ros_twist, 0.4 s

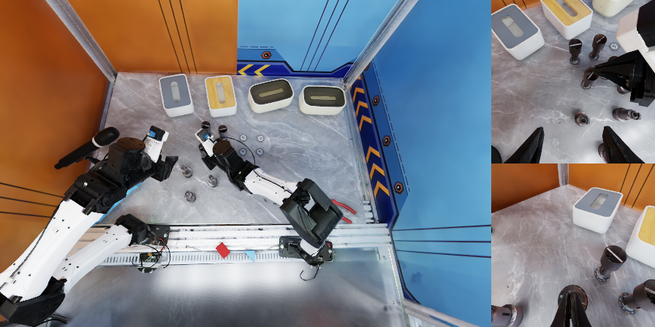R 329 112 122, 56 70 -44, 78 -62 0, 4. L 242 205 214, 66 -24 -71, -34 -94 0, 59. Camera 15 -35 849, 34 -2 -94, 9 -99 5

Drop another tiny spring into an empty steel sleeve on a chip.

right_twist: {linear: {x: -0.001, y: 0.001, z: -0.020}, angular: {x: 0.00, y: 0.00, z: 0.00}}
right_gripper: {position: 0.000}
left_twist: {linear: {x: 0.000, y: 0.000, z: 0.000}, angular: {x: 0.00, y: 0.00, z: 0.00}}
left_gripper: {position: 0.060}
